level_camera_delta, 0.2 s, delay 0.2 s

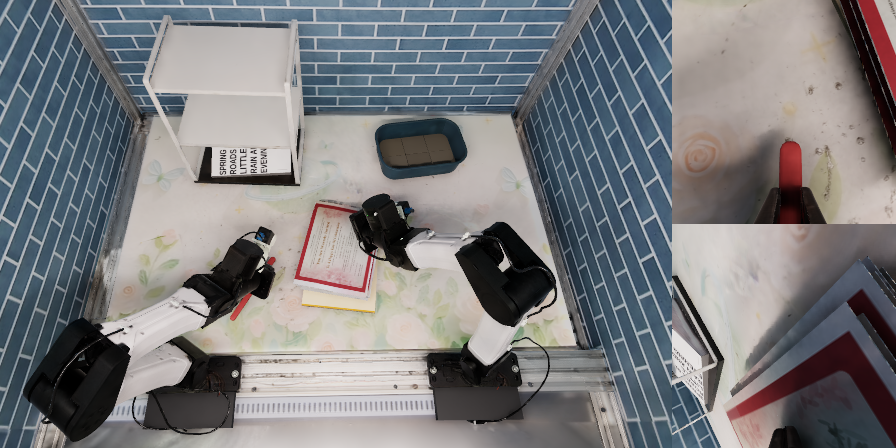R 66 911 486, -40 67 63, 36 74 -56, 0. L -152 917 357, 26 78 56, 91 0 -42, 12. Camera 963, 2 89 46, 100 -2 0

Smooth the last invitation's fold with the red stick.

R486452520514500510500 L496496519512498495488
